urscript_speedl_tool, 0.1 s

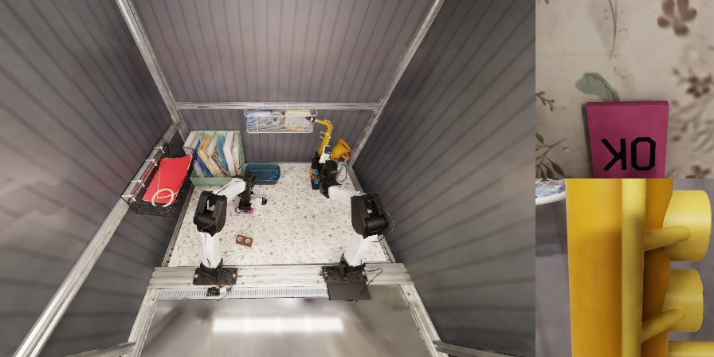R 292 619 687, 4 -6 100, 100 7 -3, 32. L -126 842 473, 0 100 1, -10 1 -99, 59. Camera 897, -1 77 63, 100 1 0

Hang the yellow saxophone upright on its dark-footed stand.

speedl(in_tool([-0.043, 0.043, 0.002, 0.00, 0.01, 0.09]), a=5) # right
rq_move(255) # right
speedl(in_tool([0.000, 0.000, 0.000, 0.00, 0.00, 0.00]), a=5) # left
rq_move(81) # left
